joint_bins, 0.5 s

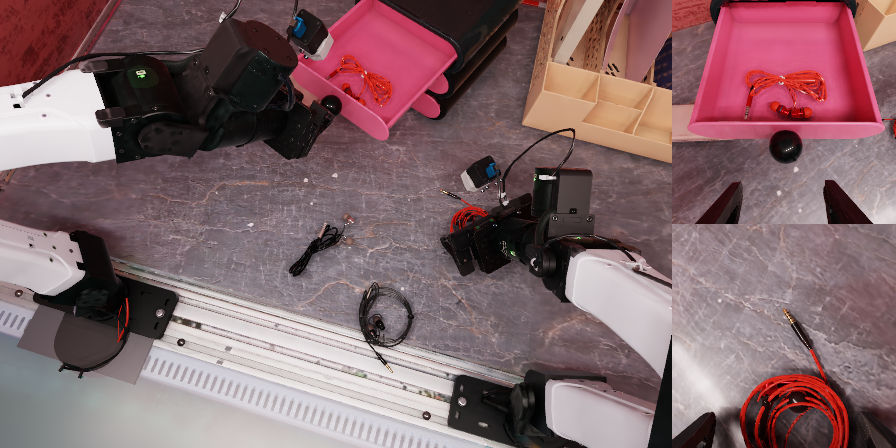R joints 14 74 23 -6 -20 -24, 251 -188 15, 41 43 -80, 70 -71 -3, 89. L joints -48 71 54 -27 -18 -16, 274 73 188, 69 -31 -66, -42 -91 0, 52. Camera -89 -65 704, 39 11 -92, 27 -96 0

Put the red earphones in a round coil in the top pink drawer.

128 130 126 132 128 129 134 128 128 128 128 128 128 147
